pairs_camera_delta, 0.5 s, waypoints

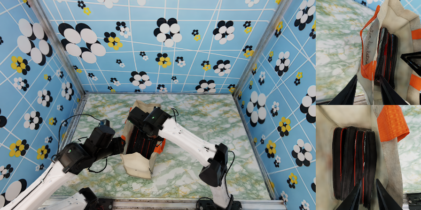R -19 140 774, 2 29 96, 99 15 -6, 33. L -175 175 724, 27 4 96, 93 -26 -25, 46. Camera 914, -1 -63 -78

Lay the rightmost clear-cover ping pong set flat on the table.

R: position x=+0 y=+12 z=+20 rotation rx=+0.4 ry=+2.5 rz=-2.7 grip=-1 | L: position x=+10 y=-1 z=+17 rotation rx=+1.0 ry=+1.0 rz=+0.3 grip=-1
